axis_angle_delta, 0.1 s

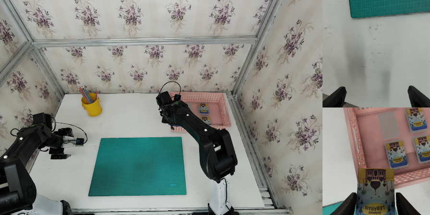R 438 -151 126, 49 -17 -86, -28 -96 3, 56. L 315 366 91, 31 -13 -94, -95 1 -32, 87. Camera -115 -77 881, 64 0 -76, -1 -100 0

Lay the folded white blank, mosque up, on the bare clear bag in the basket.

right position: 4.6 -2.1 1.3; rotation: 0.19 -0.65 0.73 6.8; gripper: 5.2
left position: 0.0 0.0 0.0; rotation: 0.78 0.52 0.36 0.1; gripper: 8.7
